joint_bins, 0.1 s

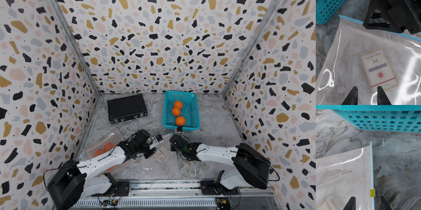R joints 53 87 38 -6 22 47, 255 -69 53, 62 20 -76, 6 -98 -20, 29. L joints -44 71 35 -15 13 17, 200 58 98, 29 -60 -75, -90 -43 -1, 22. Camera -105 64 882, 64 -3 -77, -1 -100 2

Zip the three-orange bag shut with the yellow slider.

127 131 128 131 128 127 75 128 128 128 128 128 128 58
